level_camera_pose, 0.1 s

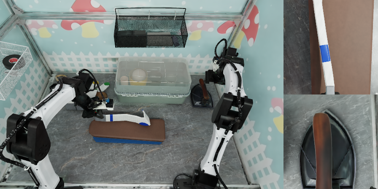R 406 705 636, 3 92 39, 100 0 -8, 67. L -188 729 422, 42 91 -5, -3 -4 -100, 6. Camera 871, 1 79 61, 100 -2 0
R601676409503592539600500492067 L453682356542591495497496400006

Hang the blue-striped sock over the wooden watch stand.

R601676409503592539600500492066 L454687357552585502496505400000
